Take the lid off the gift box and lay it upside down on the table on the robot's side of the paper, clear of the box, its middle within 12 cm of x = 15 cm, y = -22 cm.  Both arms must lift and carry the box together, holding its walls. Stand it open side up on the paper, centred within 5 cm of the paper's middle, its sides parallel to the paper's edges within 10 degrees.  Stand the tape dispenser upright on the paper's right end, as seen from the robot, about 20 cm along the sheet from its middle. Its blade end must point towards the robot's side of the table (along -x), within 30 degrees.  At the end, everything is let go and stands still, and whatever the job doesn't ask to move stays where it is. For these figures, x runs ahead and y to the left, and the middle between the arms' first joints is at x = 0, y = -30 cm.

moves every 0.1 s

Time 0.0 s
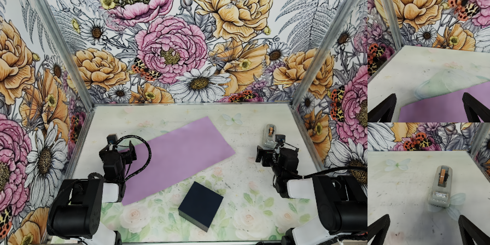C550 R594704384504539592600500495092 L430695382482524595598498519093

R497499497499500504500 L503499498498502496500
R494498493499500508500 L507499496495504492500
R490496487498500513489 L512496492492506487489
R485492482498500518489 L516492489490507482489
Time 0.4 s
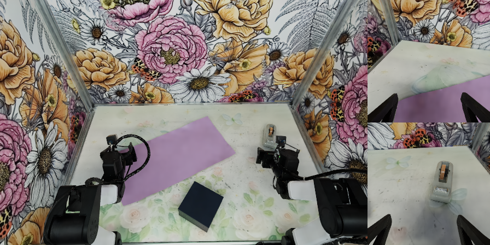C550 R593704382503541591600505494085 L432695380486530594598492516085

R480490479497500521486 L519494488487507479486
R477493477496500522492 L522497488485507477492
R476497474494500522489 L525501486483507477489
R476501471492500522493 L526504483481507476493
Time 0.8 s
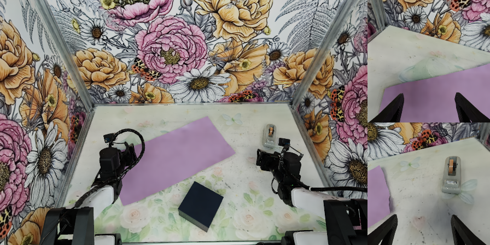C550 R587700375495543590597523494070 L437693376499542591596474513070

R476502470491500521489 L528503481480506476489
R475502469491500520492 L530501480480506477492
R475504467490500519488 L532500478480505477488
R475505466490500519492 L534500477480505477492
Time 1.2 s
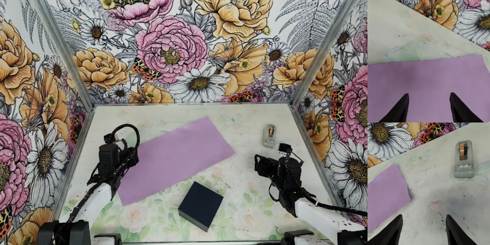C550 R581698368488545588592538494057 L443694372511555583590459515058

R475505465489501518489 L535500475479504478489
R475506464489501517493 L535499475479504479493
R476507463488501515489 L535498474479503480489
R479509463488501513492 L536497474478502480493
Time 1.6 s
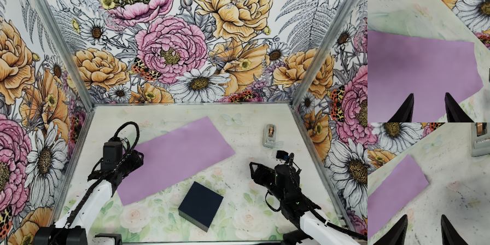C550 R570696356475548584584554495042 L454695365527568568580444524042

R481510463487502511489 L536497473477502480489
R482511463488502509492 L535497473477501481492
R483510463488502507489 L534499473476501482489
R485509464489502506492 L534502472474501483493
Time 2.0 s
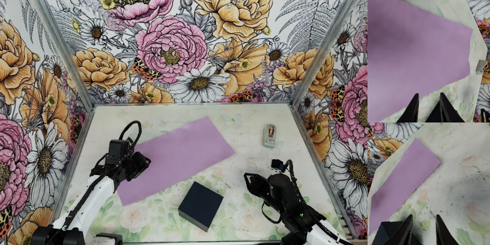C550 R560696344465552578578562494028 L464695358540574553570437535029

R487509466490502504489 L534503472473501484489
R487505469491502503493 L534502472473500484492
R488504471492501502489 L533501472472499485489
R488499473494501502492 L532500472472499486493
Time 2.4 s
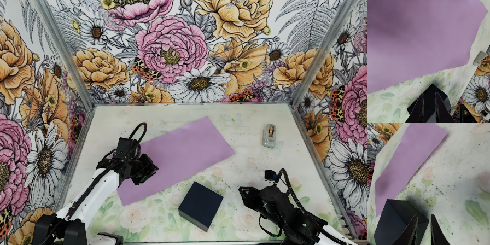C550 R554699334459558571577563494016 L472697352550579537562438548016

R488493476497502503491 L531500473471499487492
R487490478498502504495 L530500473471498487495
R489489481498503505491 L529500473470497488490
R490490483498503505495 L528499473470497489494
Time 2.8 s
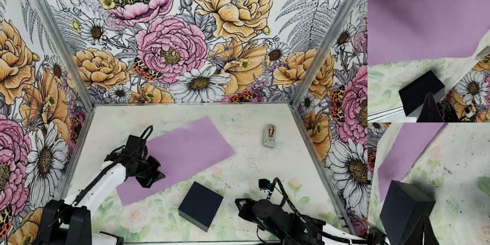C550 R547700323453560564577564496000 L480698347558580519555445563000

R490490485497504505500 L526498475469497491500
R490491486497504505500 L525498475469496492500
R490492488496504506500 L523499476468495493500
R490492489496505507500 L521499475467495493500
